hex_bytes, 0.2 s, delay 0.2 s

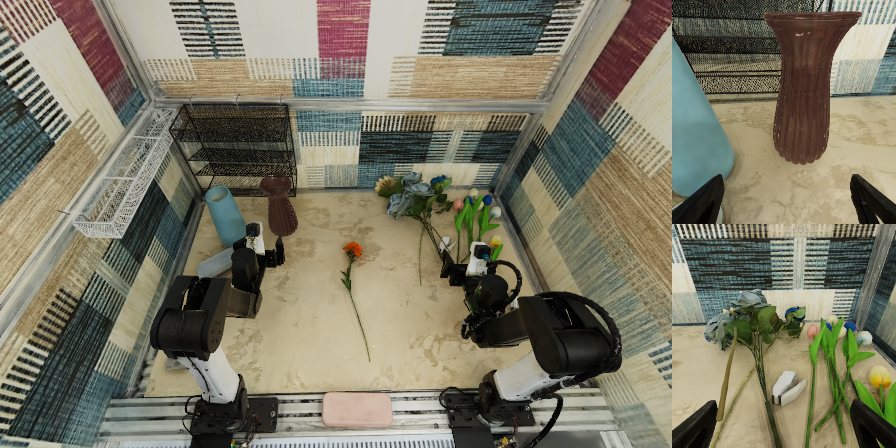R 363 758 491, 2 13 99, 100 2 -2, 92. L -218 763 553, 3 21 98, 100 1 -4, 92. Camera 884, 0 78 62, 100 0 0

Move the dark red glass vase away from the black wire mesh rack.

80080080080080080000081E81281F7F9833803000
